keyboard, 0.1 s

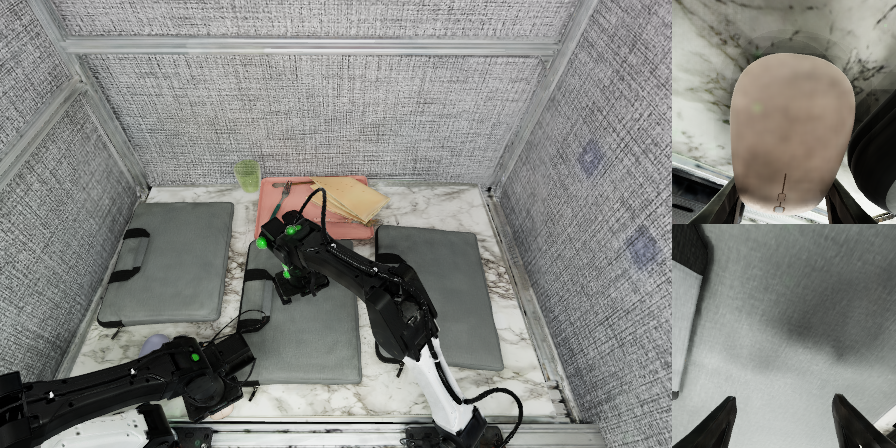R -82 811 431, -5 100 5, 89 2 45, 68. L -250 869 197, -2 100 -2, 86 3 50, 57. Camera 887, 0 78 63, 100 0 0

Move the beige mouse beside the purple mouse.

R> x1 L> a7 r6 w5 e4 x13
